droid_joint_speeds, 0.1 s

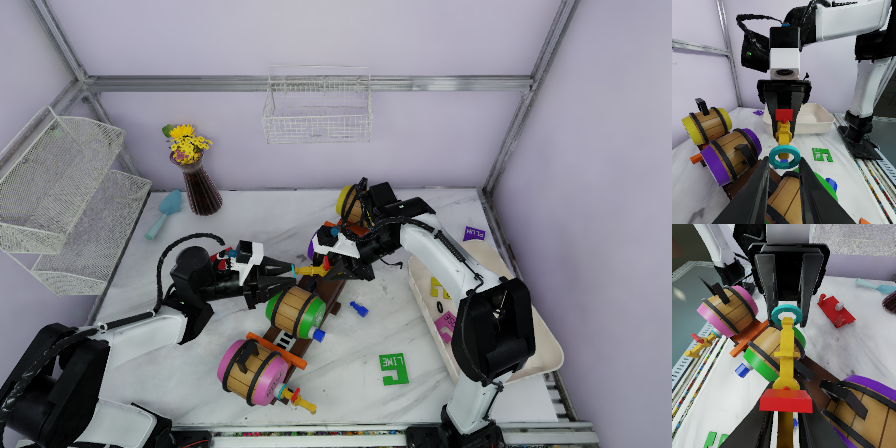R joints 22 100 89 -63 -52 -70, 294 -44 215, -14 79 -59, 99 16 -1, 19. L joints -21 84 35 46 58 1, 279 37 231, 17 -99 -2, -99 -17 3, 29. Camera -126 -55 884, 64 -1 -77, -2 -100 0

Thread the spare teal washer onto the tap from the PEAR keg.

[0.00, 0.00, 0.00, -0.01, 0.02, 0.00, 1.00, -0.07, 0.11, 0.03, 0.07, -0.05, 0.00, 1.00]
